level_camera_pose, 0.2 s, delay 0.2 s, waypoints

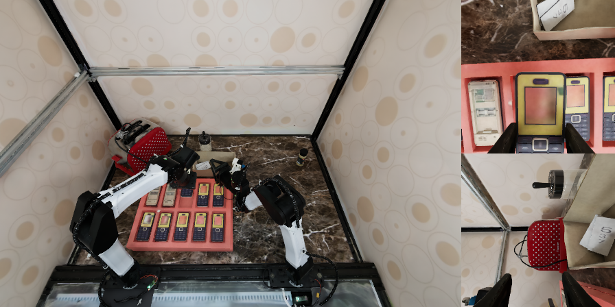R -75 745 554, -65 0 76, -1 100 0, 56. L -182 754 460, 3 94 34, 100 -1 -5, 48. Camera 885, 0 77 64, 100 0 0
R481686389435500576499600500056 L455689365503594534600499495048

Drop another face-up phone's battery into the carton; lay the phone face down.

R481686388435500576499600500056 L454687365508595529596500472037
